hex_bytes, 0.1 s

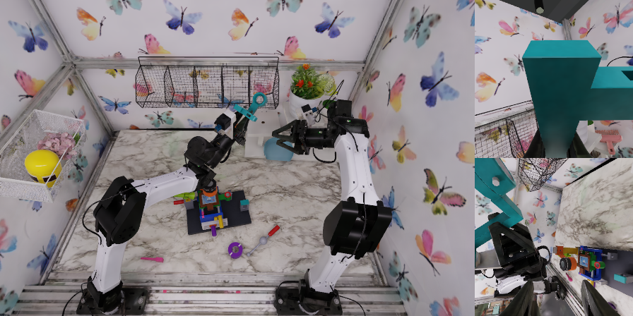R 136 529 516, -88 34 32, 40 90 16, 48. L 31 471 563, 60 -50 62, 77 18 -61, 22. Camera 881, 1 77 63, 100 -1 0

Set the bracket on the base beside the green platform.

8008008008008008007DB7E881A7F888E80669AFFF
